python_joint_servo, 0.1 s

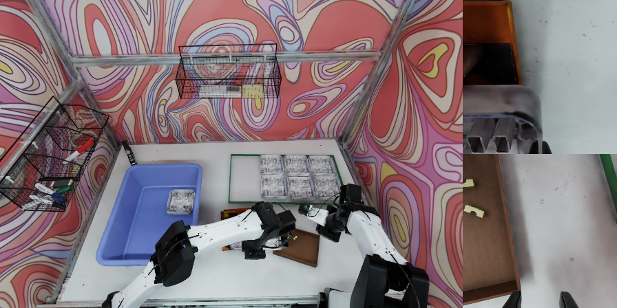R joints -17 76 44 -43 -14 -79, 262 -341 72, 32 15 -94, 86 -46 22, 27. L joints -67 138 123 -84 -9 20, 192 -81 57, 8 21 -97, -100 -4 -9, 2. Camera -100 -44 873, 66 1 -75, -1 -100 -3
right.servo_j([-0.291, 1.334, 0.775, -0.743, -0.247, -1.377])
right.gripper.move(0.027)
left.servo_j([-1.173, 2.406, 2.151, -1.469, -0.150, 0.356])
left.gripper.move(0.002)

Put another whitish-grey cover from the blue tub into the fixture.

right.gripper.move(0.028)
left.servo_j([-1.173, 2.405, 2.154, -1.464, -0.150, 0.356])
left.gripper.move(0.000)
